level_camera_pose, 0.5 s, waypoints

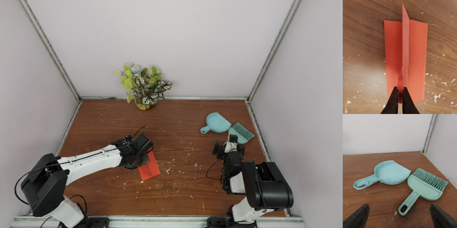R 277 785 468, 16 25 95, 99 1 -17, 88. L -151 809 384, 3 93 36, 91 -17 37, 8. Camera 879, 0 77 64, 100 0 0
R569696367516525595599501483088 L462702346503593536591483537008

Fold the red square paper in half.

L462711346516589542589468533000
